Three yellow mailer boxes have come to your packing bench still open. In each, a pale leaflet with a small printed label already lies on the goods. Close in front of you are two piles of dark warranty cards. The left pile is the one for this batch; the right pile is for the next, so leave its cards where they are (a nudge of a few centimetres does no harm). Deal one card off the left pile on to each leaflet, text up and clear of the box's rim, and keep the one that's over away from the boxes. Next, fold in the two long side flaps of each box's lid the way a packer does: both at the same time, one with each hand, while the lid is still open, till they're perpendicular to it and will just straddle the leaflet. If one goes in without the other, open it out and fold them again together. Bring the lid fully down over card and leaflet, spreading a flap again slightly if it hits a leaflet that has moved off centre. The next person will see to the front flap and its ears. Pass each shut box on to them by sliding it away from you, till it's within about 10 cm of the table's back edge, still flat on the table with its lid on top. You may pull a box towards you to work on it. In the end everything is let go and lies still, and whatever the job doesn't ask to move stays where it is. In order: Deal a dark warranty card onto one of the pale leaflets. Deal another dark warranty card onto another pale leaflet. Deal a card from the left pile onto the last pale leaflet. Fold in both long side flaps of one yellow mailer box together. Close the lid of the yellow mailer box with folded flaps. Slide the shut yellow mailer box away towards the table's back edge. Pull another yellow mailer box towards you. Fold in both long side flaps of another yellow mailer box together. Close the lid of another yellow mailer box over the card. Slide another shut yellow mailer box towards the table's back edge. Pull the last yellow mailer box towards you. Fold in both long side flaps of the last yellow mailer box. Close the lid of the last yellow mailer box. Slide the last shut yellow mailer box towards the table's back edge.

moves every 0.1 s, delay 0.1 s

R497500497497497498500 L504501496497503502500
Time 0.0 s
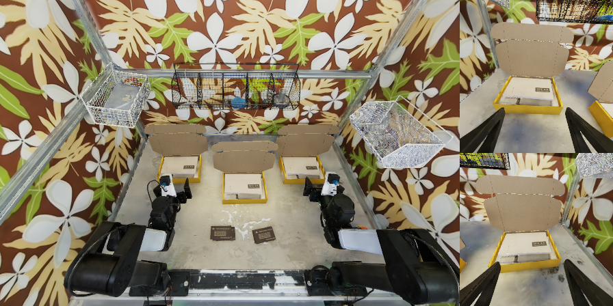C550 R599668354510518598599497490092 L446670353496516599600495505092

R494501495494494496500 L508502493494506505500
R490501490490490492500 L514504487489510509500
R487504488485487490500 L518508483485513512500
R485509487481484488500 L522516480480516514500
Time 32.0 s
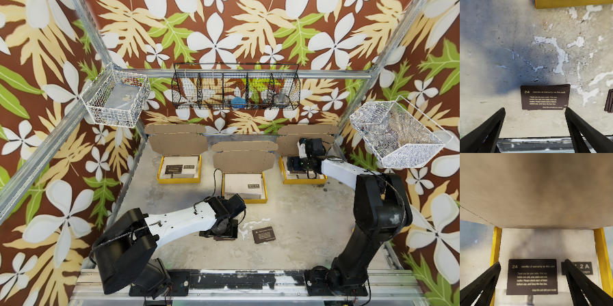C550 R588685386499581558600500502092 L494694307500600508600500496091

R500496498
R500496498
R500497498
hold
hold
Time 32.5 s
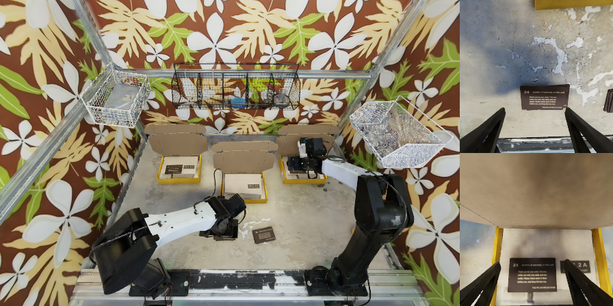C550 R588684386499581559600500502092 L494694307500600508600500496091

hold
hold
hold
R500488493 L504504498
R500474487 L508508495
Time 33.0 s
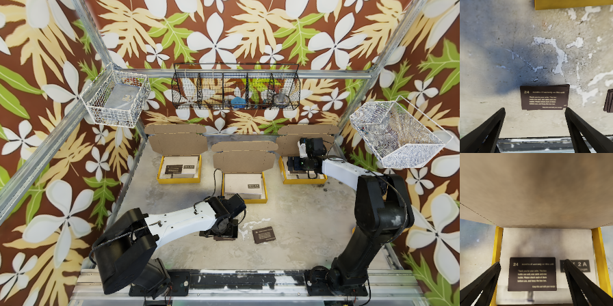C550 R588683385499581558600500502092 L494694306500600508600500495091

R500475488 L507508495
R497475484506494502478 L508510496500501500500
R494482479509488505478 L507510498
R491491474512483507466 L505512498
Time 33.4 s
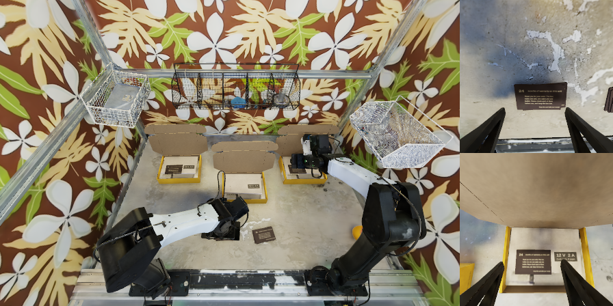C550 R588674380495578562600502506071 L496695305500600508600500494091

R489492479516480508478 L503513499
R485492487519479508469 L501513500
R482492491521477508480 L499514499
R479490493522477509475 L497515497
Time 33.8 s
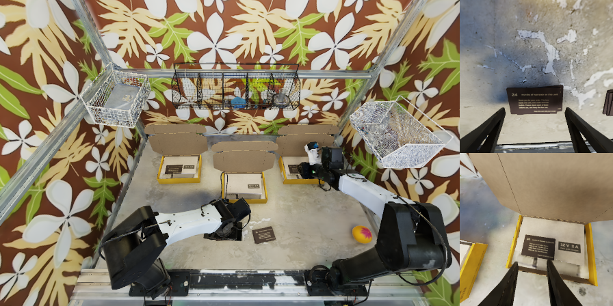C550 R586673371476567570596509525026 L498698306501600508600499494091

R478489494523476509484 L496514497
R475488495523476509485 L496513497
R473488495524476509493 L496512497
R470490496524476509491 L496511497
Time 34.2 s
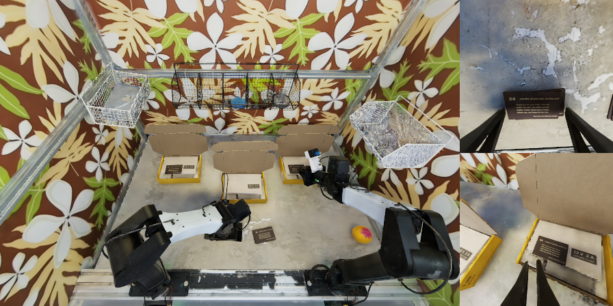C550 R581672369458553574590511543005 L498699306502600508600499494091

R469492496524476510500 L496509497
R468497498523477509500 L496508497
R470500497521478509500 L495508496
R476498498518483507500 L495508496
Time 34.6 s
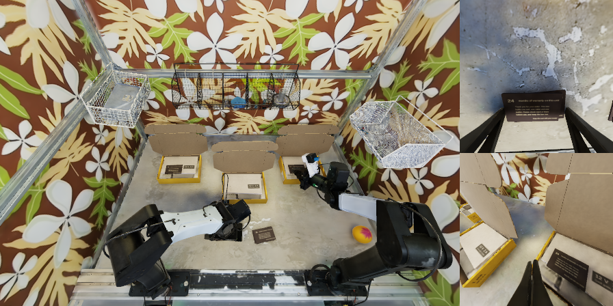C550 R573672368439534572578510562000 L498700306502600509600499494091

R479496497516485506500 L495506497500500501480
R481496496514487505500 L496505497499500501480
R483500495511488505500 L498504497499500500488
R484504493508489505500 L498503496499500500490
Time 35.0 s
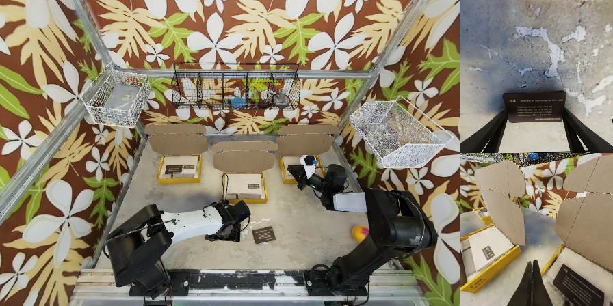C550 R569670369429520568569502572000 L497700306501600509600500494081

R485505493506491504500 L498503497499500500490
R485505492505491504500 L498503497499500500490
R484506492505491504500 L498503496
R486508493504492504500 L498503497
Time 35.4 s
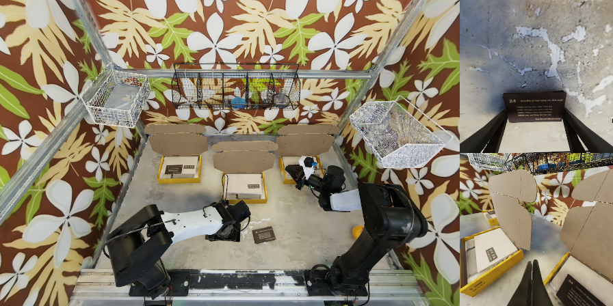C550 R566669369425514564565499576000 L497700306501600510600500494081

R489508494502494503500 L498503497
R492506494501496502500 L498503497
R494505495500497501500 L498503496
R494507495 L498503497
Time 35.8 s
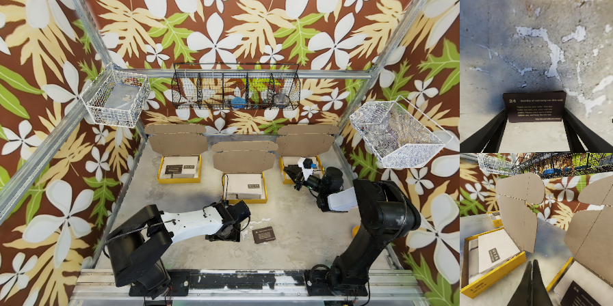C550 R565669368422510562562497578000 L497700306501600510600500494081

R495508495498498501500 L498503497
R496509496497498501500 L498503497
R498508496 L498503496
R499506497 L498503497
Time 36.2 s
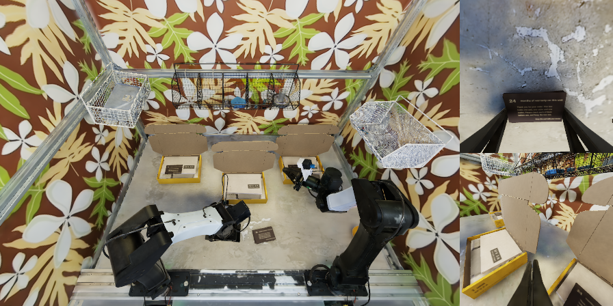C550 R564671367421511561561499579000 L497700306501600510600500494081

R499503498 L498503497
R499502499 L498503497
L498503497
L498503497
L498503497
L498503497
L498500497
L498497497
L498494496
L498492496
L498488497
L498484497
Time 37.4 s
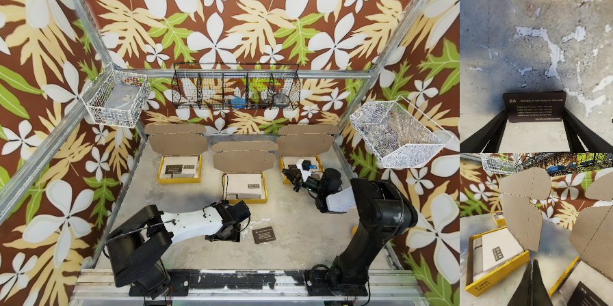C550 R564671367421511560561500580000 L497700305500600509600501494081

L499481497
L502479499
L505481501
L505485501
